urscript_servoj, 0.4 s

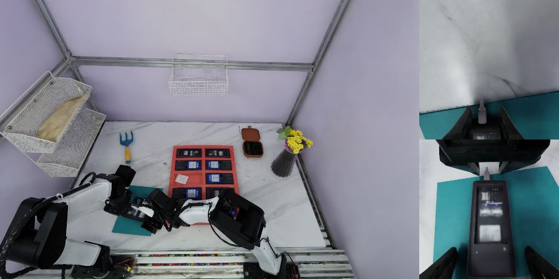R joints 66 120 70 4 -7 -8, 189 185 22, 15 68 -72, 98 -22 -1, 81. L joints -9 83 40 -46 -15 -87, 216 312 25, 5 25 -97, 98 -21 0, 32. Camera -98 -54 862, 65 0 -76, 3 -100 3
servoj([1.1581, 2.0957, 1.2247, 0.0764, -0.1298, -0.1482]) # right
rq_move(36) # right
servoj([-0.1515, 1.4424, 0.6982, -0.8091, -0.2664, -1.5188]) # left
rq_move(168) # left

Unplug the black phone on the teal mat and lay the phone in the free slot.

rq_move(40) # right
servoj([-0.1524, 1.4409, 0.6837, -0.8081, -0.2707, -1.5202]) # left
rq_move(169) # left
